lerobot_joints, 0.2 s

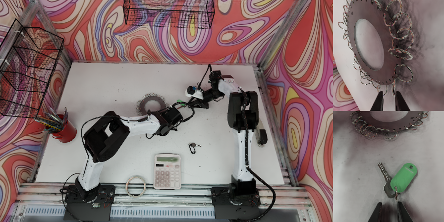R joints 6 141 107 -55 -48 -86, 449 -135 14, -7 75 -66, 100 5 -5, 19. L joints -50 119 74 -31 -44 20, 350 67 30, 62 33 -71, -65 -31 -70, 14. Camera -123 -5 932, 50 0 -87, 1 -100 1
{"right_j1.pos": 6.1, "right_j2.pos": 141.5, "right_j3.pos": 107.4, "right_j4.pos": -55.2, "right_j5.pos": -48.5, "right_j6.pos": -86.1, "right_grip.pos": 20, "left_j1.pos": -49.6, "left_j2.pos": 119.1, "left_j3.pos": 74.3, "left_j4.pos": -31.4, "left_j5.pos": -43.6, "left_j6.pos": 20.5, "left_grip.pos": 15}

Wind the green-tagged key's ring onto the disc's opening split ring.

{"right_j1.pos": 6.6, "right_j2.pos": 140.2, "right_j3.pos": 106.9, "right_j4.pos": -53.0, "right_j5.pos": -46.7, "right_j6.pos": -85.3, "right_grip.pos": 19, "left_j1.pos": -49.4, "left_j2.pos": 119.4, "left_j3.pos": 73.4, "left_j4.pos": -29.5, "left_j5.pos": -42.5, "left_j6.pos": 21.6, "left_grip.pos": 16}
